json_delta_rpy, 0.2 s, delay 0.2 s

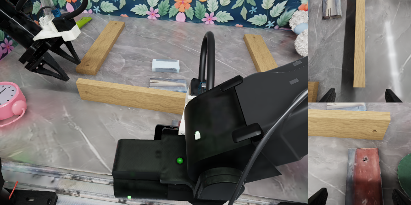R 129 -36 71, 74 -3 -68, -6 -100 -2, 79. L 298 243 102, -8 -65 -75, -99 14 -2, 63. Camera -104 28 419, 69 1 -73, 4 -100 2

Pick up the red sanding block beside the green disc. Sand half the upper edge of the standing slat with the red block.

{"right": {"position": {"x": 5.9, "y": 8.8, "z": -8.0}, "rotation": {"roll": 3.2, "pitch": -0.2, "yaw": -1.0}}, "left": {"position": {"x": 13.7, "y": -6.1, "z": -13.2}, "rotation": {"roll": 0.0, "pitch": -3.7, "yaw": 0.2}, "grip": 0.67}}
